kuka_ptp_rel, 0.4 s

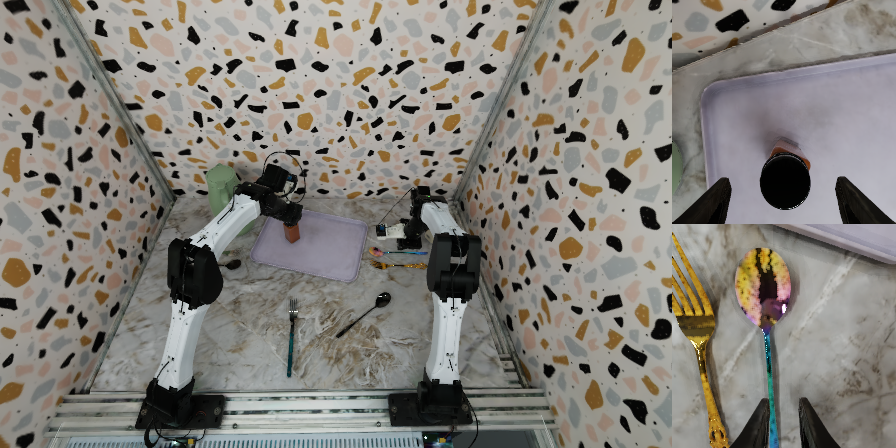R joints -4 133 110 -59 -12 -92, 485 -300 44, 15 21 -97, 99 -4 15, 21. L joints -23 136 130 -51 0 0, 544 79 136, 49 -21 -84, -38 -92 1, 76. Camera -123 -55 886, 64 -2 -77, -1 -100 2

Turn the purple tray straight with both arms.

R: PTP_REL {A1 7.52, A2 -3.70, A3 -3.86, A4 -1.19, A5 3.88, A6 39.15}
R: GRIP(27.0)
L: PTP_REL {A1 0.90, A2 -2.71, A3 -1.09, A4 -7.28, A5 0.33, A6 13.50}
L: GRIP(64.7)
